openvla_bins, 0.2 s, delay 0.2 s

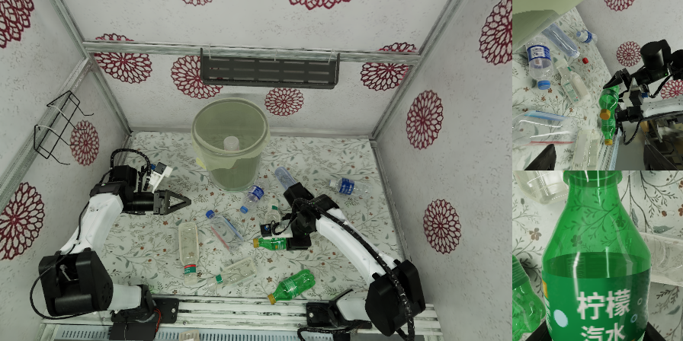R 104 223 864, -27 54 80, -9 -84 54, 57. L -215 94 807, 95 3 32, 32 -3 -95, 70. Camera 956, 2 -56 -83

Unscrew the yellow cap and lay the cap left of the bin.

102 101 133 135 115 135 97 142 128 132 168 129 142 191
